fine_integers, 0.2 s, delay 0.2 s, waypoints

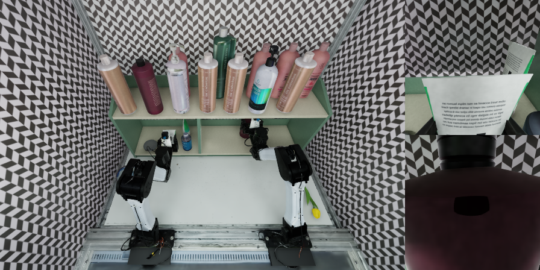R 593 -202 189, 99 8 8, 8 -100 1, 77. L 477 261 167, 100 0 0, 0 -100 -2, 59. Camera -110 65 899, 63 1 -78, 0 -100 -1
59322,-20199,18897,-20901,-925,-22686,7660,47715,26114,16668,-22138,215,-22087,5918

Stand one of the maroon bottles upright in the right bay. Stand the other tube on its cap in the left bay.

59653,-20410,17932,-20564,-885,-22789,3689,47760,26135,16740,-22204,237,-21951,2005
